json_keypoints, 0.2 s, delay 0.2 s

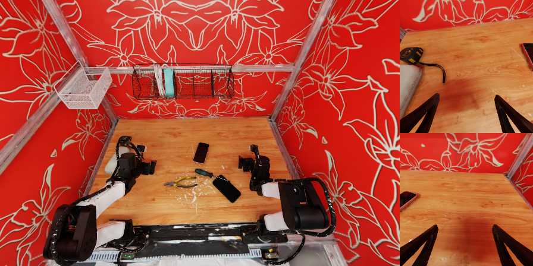R 361 -295 81, 91 3 -41, 5 -100 3, 93. L 340 263 91, 80 -15 -59, -20 -98 -3, 93. Camera -131 -14 866, 65 -1 -76, -2 -100 0
{"right": {"points": [251.8, -298.5, 129.7, 358.5, -238.3, 78.7, 364.0, -351.5, 82.5]}, "left": {"points": [244.0, 280.9, 161.6, 328.1, 207.8, 89.4, 351.3, 318.7, 93.2]}}

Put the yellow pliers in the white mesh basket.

{"left": {"points": [239.6, 261.5, 179.9, 293.9, 176.6, 93.6, 347.9, 275.7, 104.4]}}
